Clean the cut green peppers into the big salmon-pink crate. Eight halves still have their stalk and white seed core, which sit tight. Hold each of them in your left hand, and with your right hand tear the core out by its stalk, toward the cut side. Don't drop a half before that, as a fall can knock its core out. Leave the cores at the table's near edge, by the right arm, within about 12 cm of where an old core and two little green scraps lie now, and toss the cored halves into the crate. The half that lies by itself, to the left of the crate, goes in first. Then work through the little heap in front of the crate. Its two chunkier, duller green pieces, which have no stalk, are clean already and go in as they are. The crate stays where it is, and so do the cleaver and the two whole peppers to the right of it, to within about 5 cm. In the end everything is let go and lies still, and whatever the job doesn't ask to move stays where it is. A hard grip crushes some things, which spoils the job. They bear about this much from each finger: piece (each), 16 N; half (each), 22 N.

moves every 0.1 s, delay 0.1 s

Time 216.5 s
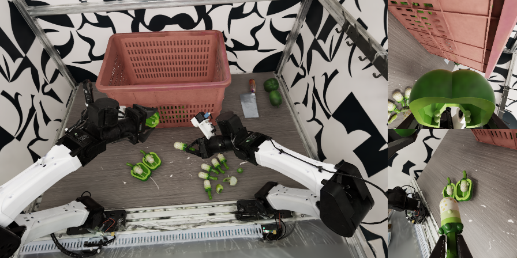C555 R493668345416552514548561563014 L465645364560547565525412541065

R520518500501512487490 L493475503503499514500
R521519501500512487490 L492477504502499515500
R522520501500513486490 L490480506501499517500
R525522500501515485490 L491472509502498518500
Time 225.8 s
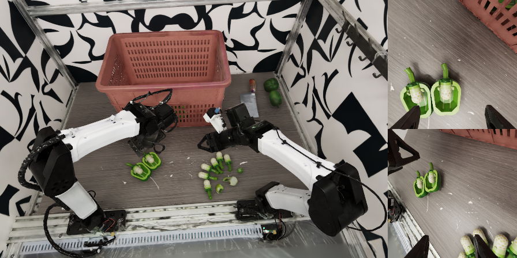C555 R506673353429568517564552557051 L451681358474592528573499569075

R477468499501484516500 L489537496495499503500
R479470499501485516500 L490535497495499503500
R482472497502486515500 L491530499495499502500
R486475496502489513500 L493522498495500502500
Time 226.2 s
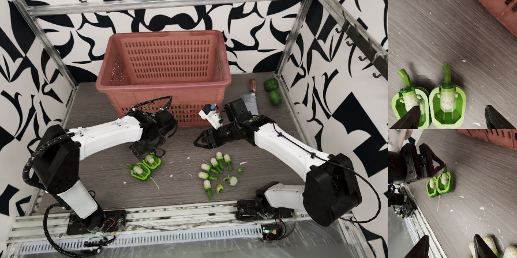C555 R502669353422562509554558561051 L450690358473593527571500570075

R485475497502489513500 L494515496495501503500
R484473498502488514500 L494511494495501503500
R484473499501488514500 L493510492494501504500
R485473499501488514500 L492510491494501505500
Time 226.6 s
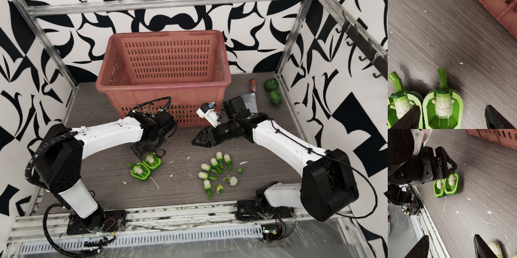C555 R499667354419558503547562563051 L450692360475593528571498571075

R486474498501488514500 L491510491493501505500
R486474497501488514500 L492509491494501504500
R487475497501489513500 L493505493495501503500
R489477496502490512500 L495502495497500502500
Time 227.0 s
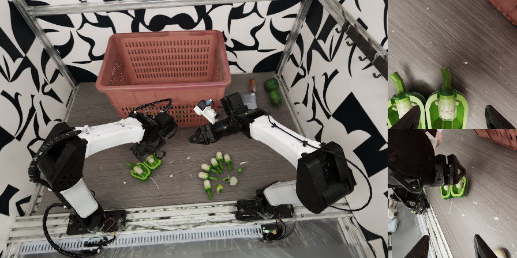C555 R497665354416554498540565564051 L449695358473593524571503570075

R491478496502492511500 L498500498
R493480496502493510500
R494481496502494509500
R494482496502494509500
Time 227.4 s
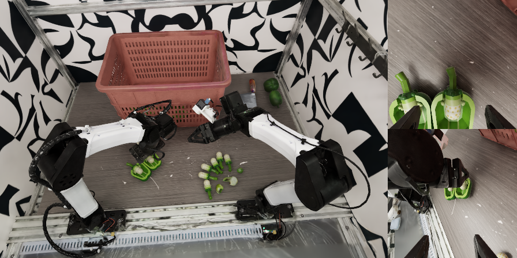C555 R496664354415552497538566565051 L448695357471593523571505570075

R494482497502494509500
R495483497502494508500
R496487497501496506500 L501499501
R497493496500497504500
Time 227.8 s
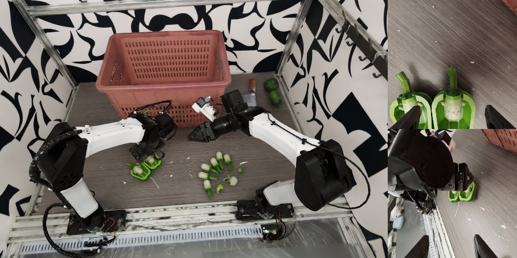C555 R495660354412547495531566568051 L448695357471593522571505570075

R498498496498498502500 L501499501
R499500497
R500502498
R501502499
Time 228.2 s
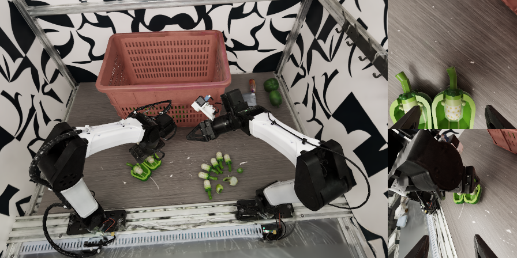C555 R494659353411545493528567568051 L448695357471593522571505570075

R501503500
R501503500
R501502500
hold
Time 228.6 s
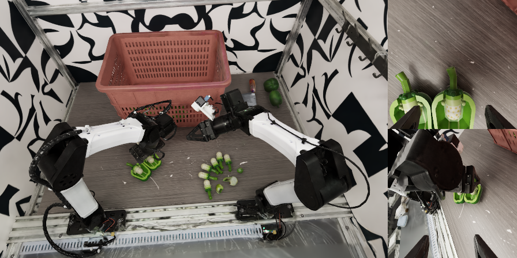C555 R494659353411545492528568568051 L448695357471593522571505570075

hold
hold
hold
hold
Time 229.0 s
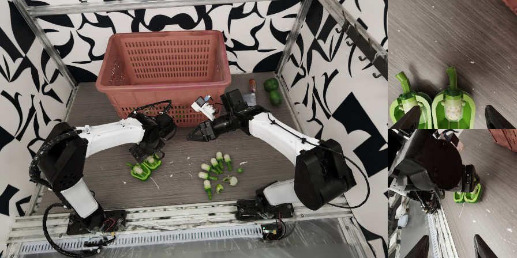C555 R494660353411545492529568567051 L448695357471593522571505570075

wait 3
L500502502
L499504503500500498500
L498505503
L496508503500500497500
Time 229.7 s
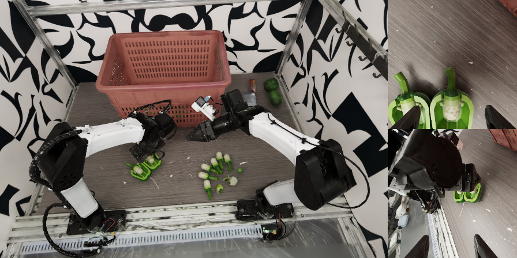C555 R494660353411545492529568567051 L448695358472593523571504570075

L495510501499501497500
L495511499499502497500
L496509499499502497500
L497508500499503497500
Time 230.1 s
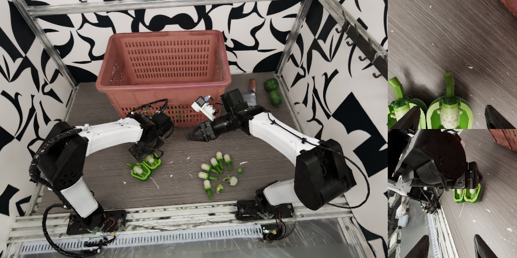C555 R494659353411545492529568567051 L447698359474594523570502572075

L497507500499503497500
L496507500499502497500
L496508500499502496500
L496507499500502497500
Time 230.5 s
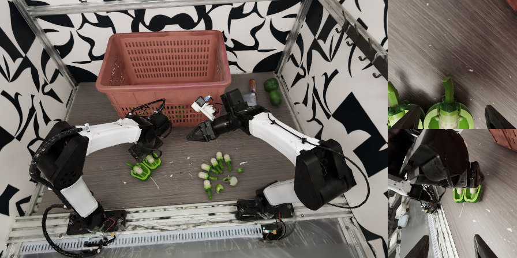C555 R494659353411545492529568567051 L446700360477595523569500572075

L497508499500503497500
L498507500500503498500
L498506500500503498500
L497507500
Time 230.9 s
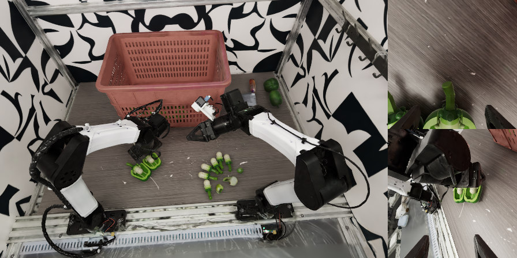C555 R494659353411545492529568567051 L446702361479595523569498572075

L497509499
L497509498
L497510499
L496512498
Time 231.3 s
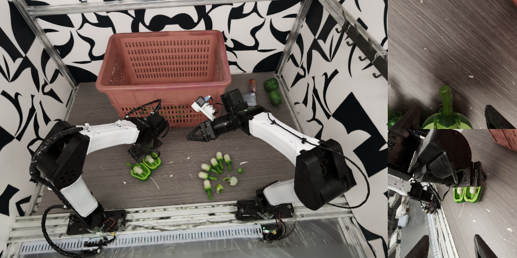C555 R494659353411545492529568567051 L446703361480595524570496572075

L495513498498502501500
L495514498498502501500
L495516498498502502500
L495515497498503502500
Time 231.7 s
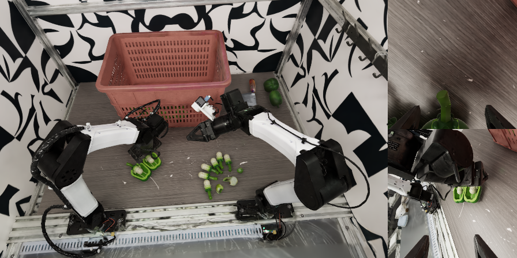C555 R494659353411546492529568567051 L445705362480595525569496572075

L497512495498503502500
L498509494498502501500
L500507492498502501500
L501507489498502501500
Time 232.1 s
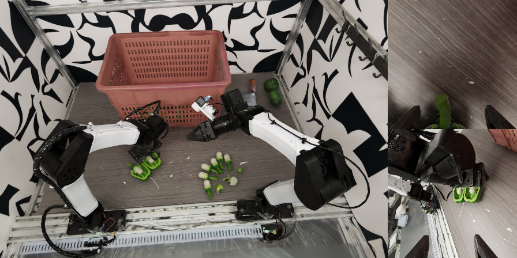C555 R494660353411546492529568567051 L445706362480595525570496572075

L501507488497502502500
L502506487498502502500
L504505487498502501500
L503505487498501502500
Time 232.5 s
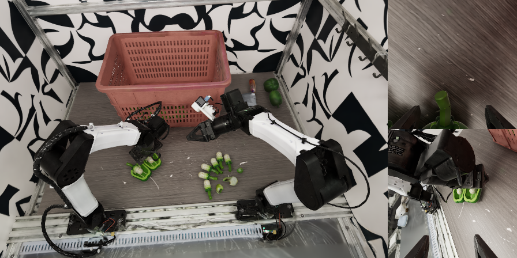C555 R494660353411546492529568567051 L447707361481595525570496571075

L502505486497501502500
L502505485497500502500
L502505486
L502504486
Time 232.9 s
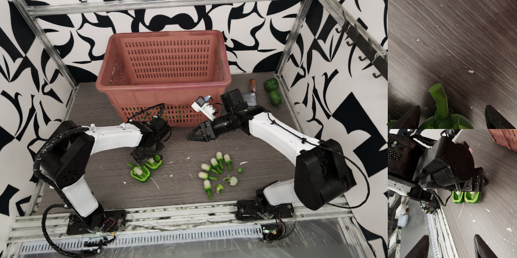C555 R494660353411546492529568567051 L448707359481595525570496571075

L503504486
L502504487
L502503487
L503503487
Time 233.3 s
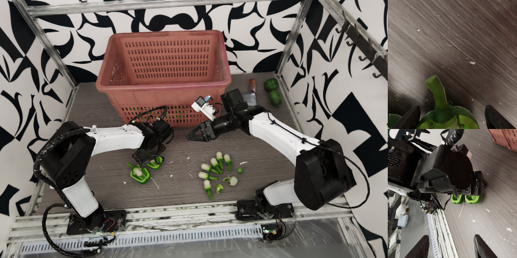C555 R494660353411546492529568567051 L450707358481595524570496571075

L502503488
L501503490
L499503492
L498503493499501501495
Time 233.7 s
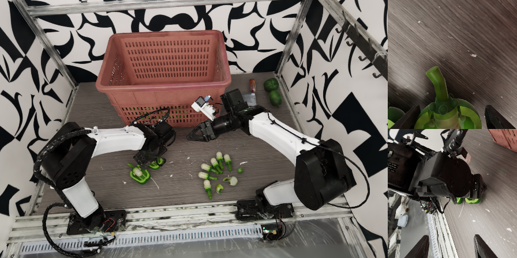C555 R494660353411546492529568567051 L451707356480595524570496571075

L498503493498501502495
L498503494498501502493
L498503494499501501493
L498503496499501501493
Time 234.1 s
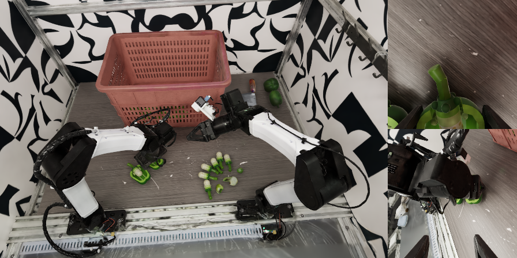C555 R494660353411546492529568567051 L451707355480595523570497571066

L498503497499501501494
L498503497499501501495
L498503497499501501495
L498503497499501501507
L498503497
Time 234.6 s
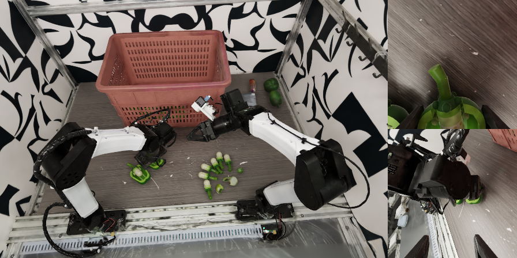C555 R494660353411546492529568567051 L451707355480595524570497571066

L498503497
L498503497
L498503497
L498503497
L498503497
L498503497
L499491497
L500480497
L502466497500501500500
L506451500501501498500
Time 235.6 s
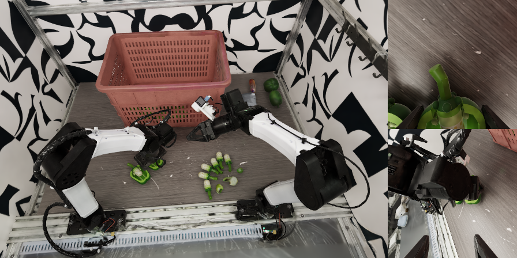C555 R494660353411546492529568567051 L450706354478595522571500570066

L509449505504501496500
L512450506507507492500
L512457504508513490500
L514458503509518488500
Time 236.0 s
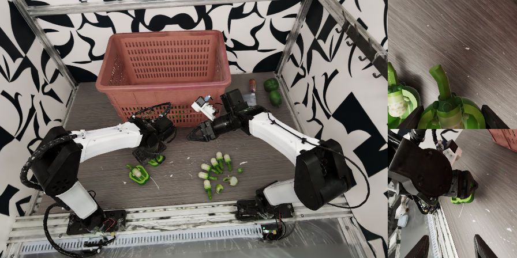C555 R494660353411546492529568567051 L453695354482595525573496568066

L517459504511521487500
L519461505512523486500
L522462506513524486500
L519470508512540498500
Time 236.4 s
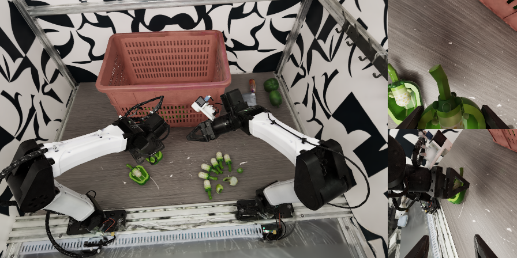C555 R494660353411546492529568567051 L455685353497594534583484553066

L516477509511555511500
L513484509511568521500
L511487509511574526500
L510487510512577528500
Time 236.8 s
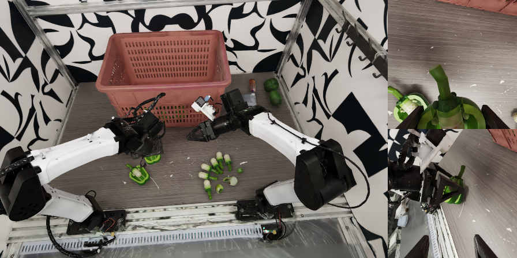C555 R494659353411546492529568567051 L457682352504593537600496498066

L510487510512578528500
L509487510512579529500
L509487510512579529500
L509487510512580529500
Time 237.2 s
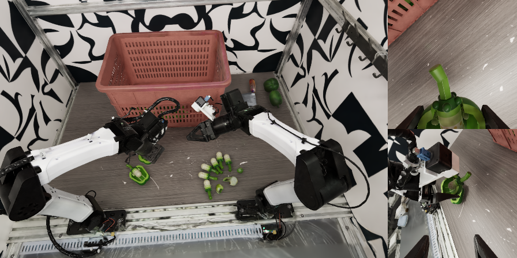C555 R494659353411546492529568567051 L457682352504593536569524432066

L509487510512580529500
R496501500 L513482510515563518500
R492502500 L516477510517547505500
R486503500 L520472511520535494500
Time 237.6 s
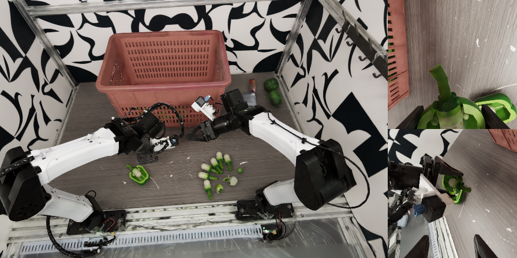C555 R494659353411546493529568568051 L457682352504593537512536408066

R482504500 L525464513522529487500
R480506500 L528462515522524485500
R482507501 L528463516521520484500
R485506502 L526465516519517485500
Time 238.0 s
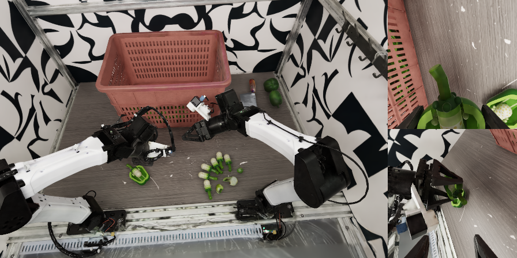C555 R489660353411545492528567568051 L460679352519587545487548413066

R490505502 L522469515516512487500
R491505501 L522467515515510487500
R490505500 L521466515516510487500
R488505499 L521465514516510486500
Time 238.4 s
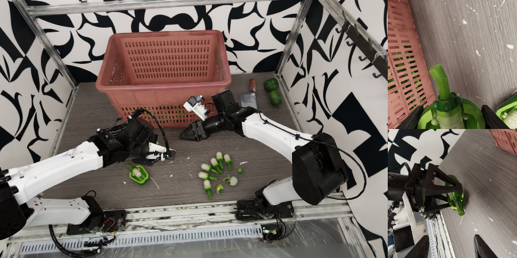C555 R487660354411545493529567568051 L462677352526584548480554418066

R488506499 L520464513517510485500
R490505500 L520465514515508486500
R493504500 L518467514513506487500
R495503500 L516468515512504488500
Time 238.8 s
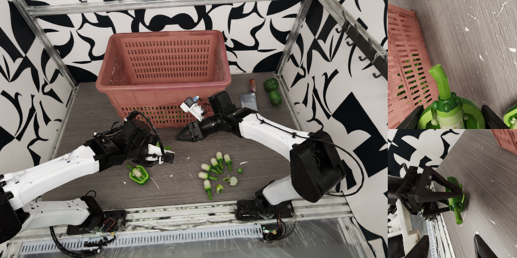C555 R485661354411546493529567568051 L464676352533580550475559423066

R496502499 L514469514511502489500
R496503499 L513470514510502489500
R497503499 L512470514510501489500
R499502499 L512472513509501490500
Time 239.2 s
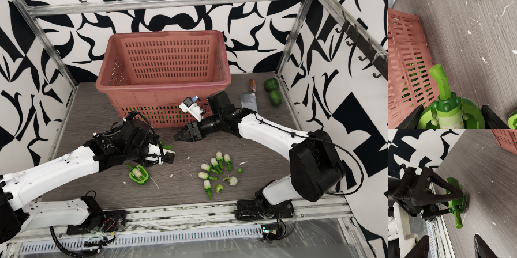C555 R484661354411545493529568568051 L465674353537577552475562426066

L510477511507500492500
L508484508505500495500
L506488506503500496500
L504490505502500498500
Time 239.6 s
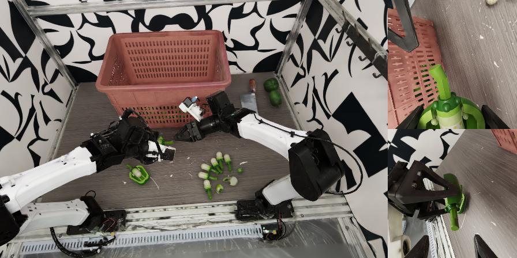C555 R483661354411546493530568567051 L467670354541572556478567429066

L502493503
L501497501
hold
L499503499
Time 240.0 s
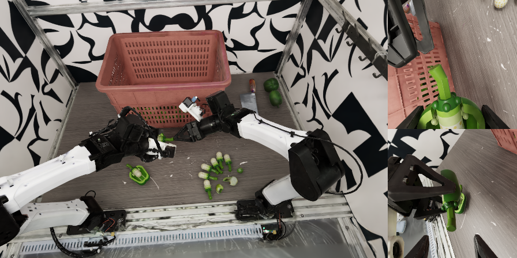C555 R483661354411546493530568567051 L468668356542570557479569431066

L499503499
L499503499
L499503499
L499503499
L499503499
L499503499
L499503499
L499503499
L499502499
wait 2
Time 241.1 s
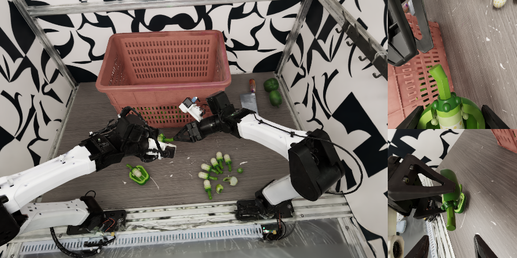C555 R484662354411546493530568567051 L468668355542571557479569430066

hold
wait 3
R493506496504500503500
R487512493507500506500
R488509495506501506500
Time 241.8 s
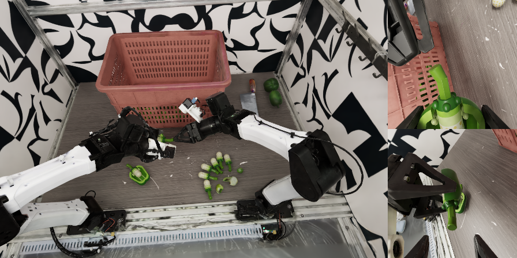C555 R483664351411545492528567569051 L468668355542571557479568430066

R486502504505502506500
R484494511506503505500
R482497509504502504500
R483504507502502502500
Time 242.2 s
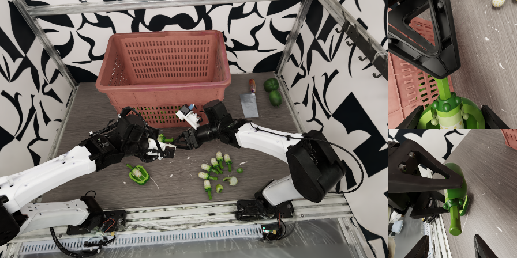C555 R480665350409542493525566571051 L468668355542571557479568430066

R486505508
R490503508500503501500
R491503507500503501500
R490503507
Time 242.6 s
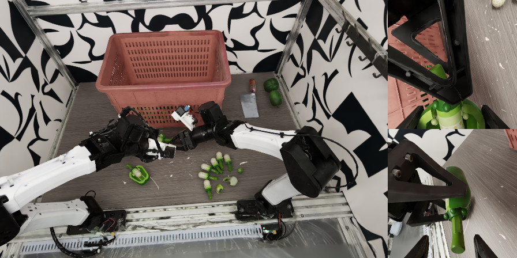C555 R476666350409541494524565572051 L468668355542571557479568430066

R489505506
R489506506
R492503507
R494501507
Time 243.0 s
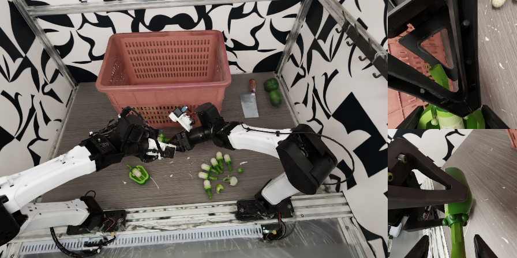C555 R473668349409541494525566571051 L468668355542571557479568430066

R496500507
R496500507
R497500506
R497500506
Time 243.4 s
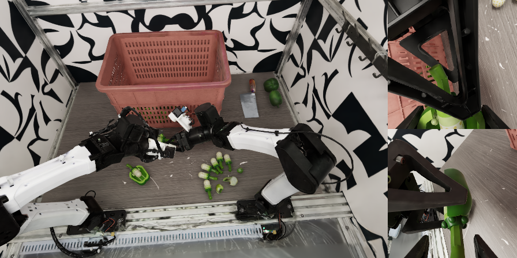C555 R473668350409541494525566571051 L468668355542571557479568430066

R497500505
R498499504
R498498503
R499497502
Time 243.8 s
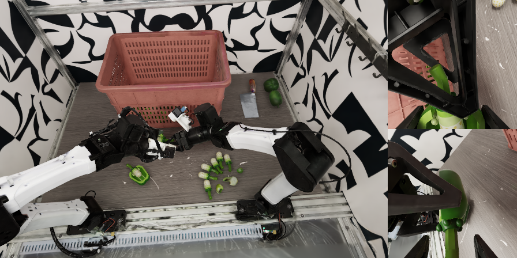C555 R473669351409541495526566571051 L468668355542571557479568430066

R499497502
R499497501
R499498501
R499498501
R499498501
R499498501
hold
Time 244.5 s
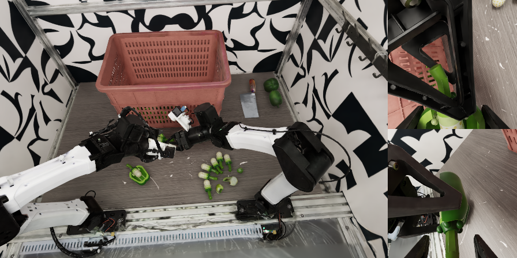C555 R472668351409540496526566571051 L467668355542571557479568430066

hold
hold
hold
R500500500500500499460
R500500500500500499460
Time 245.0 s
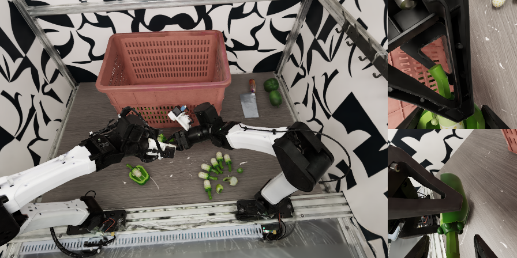C555 R472668351409540496526565571034 L467668355542571557479568430066

R501500500500500499467
R501502499500500499487
R501502499500500499488
R501502500500500499489
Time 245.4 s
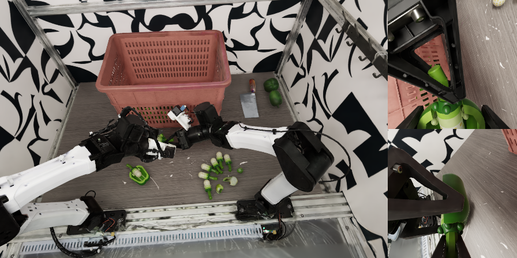C555 R472668351409540496525565571011 L467668355542571557479568430066

R501502500500500499489
R501502499
R501500497493497503490
R501498495486494507490
R501496493480490510490
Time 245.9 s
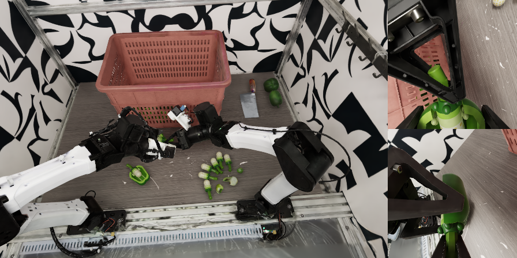C555 R472668351408540495525566571011 L467668355541571557479568430066

R501492490475487513490 L502499501
R502489488473485513490 L502498501
R502486486472484514490 L502497502
R502483485472482514490 L503496502
